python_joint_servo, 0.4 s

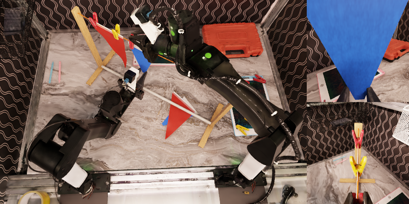R joints 38 105 105 -18 -19 -7, 406 75 362, 51 81 -29, 85 -53 1, 14. L joints -32 100 32 70 2 3, 388 62 177, 84 -55 1, -55 -84 -5, 23. Camera -7 29 866, 37 -1 -93, -4 -100 -1
right.servo_j([0.659, 1.825, 1.835, -0.310, -0.339, -0.122])
right.gripper.move(0.014)
left.servo_j([-0.553, 1.751, 0.561, 1.216, 0.035, 0.047])
left.gripper.move(0.023)

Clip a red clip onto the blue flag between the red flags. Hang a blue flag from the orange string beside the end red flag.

right.servo_j([0.663, 1.825, 1.814, -0.302, -0.330, -0.109])
right.gripper.move(0.000)
left.gripper.move(0.017)
